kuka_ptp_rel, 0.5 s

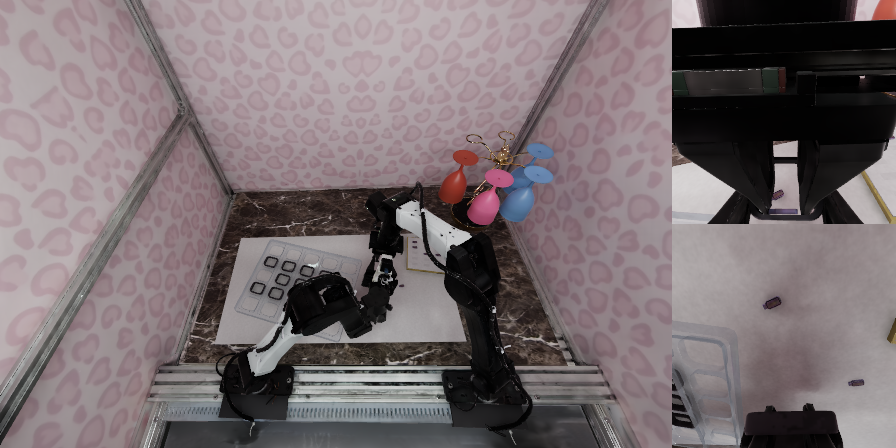R joints 32 127 111 -74 -8 40, 351 -53 87, -8 11 -99, -13 -99 -10, 20. L joints -62 132 53 80 -54 8, 343 -52 89, 99 -14 -2, -14 -98 -12, 47. Camera -117 36 887, 60 6 -79, 4 -100 -5

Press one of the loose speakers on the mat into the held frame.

R: PTP_REL {A1 0.02, A2 -3.83, A3 -0.14, A4 -0.48, A5 -0.39, A6 0.12}
R: GRIP(20.6)
L: PTP_REL {A1 -0.04, A2 0.10, A3 -0.13, A4 0.19, A5 -0.06, A6 -0.01}
L: GRIP(3.6)
